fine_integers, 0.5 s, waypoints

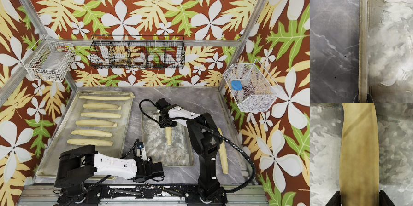R 389 -140 31, 29 -7 -96, 7 -99 9, 40. L 173 8 32, 66 4 -75, 9 -100 3, 9. Camera -118 -57 881, 63 0 -78, 0 -100 0
38925,-13977,3079,30268,1216,4411,4016,17251,752,3171,-29299,-1491,-11080,886

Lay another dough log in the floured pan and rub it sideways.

36938,-4165,1742,30572,889,3188,0,17379,944,2915,-29091,-1344,-11021,0
